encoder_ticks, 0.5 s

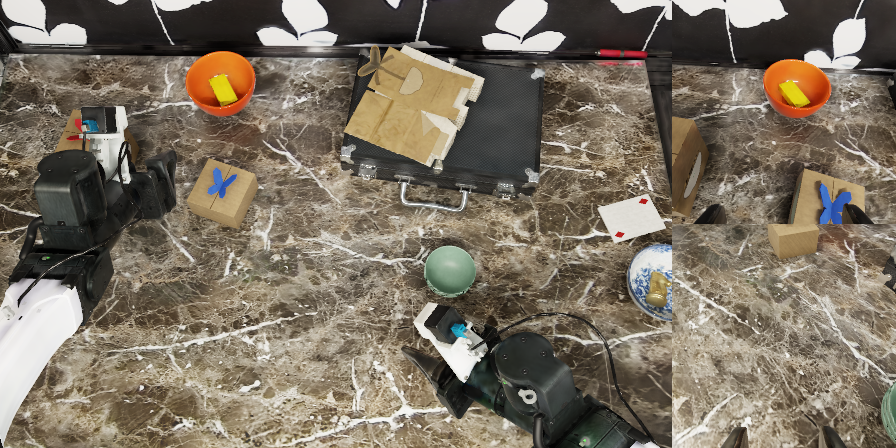R joints 41 49 14 5 -9 -5, 201 -92 110, 55 68 -48, 78 -63 -1, 36. L joints -3 83 47 7 7 -5, 431 263 171, 86 -16 -48, -11 -98 15, 61. Camera -1 -3 939, 40 2 -92, 1 -100 -2
2515,2600,2209,2110,1947,1991,36,2016,2990,2587,2126,2123,1990,61

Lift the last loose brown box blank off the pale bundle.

2515,2600,2209,2110,1947,1991,36,1877,3026,2577,2195,2014,1822,56
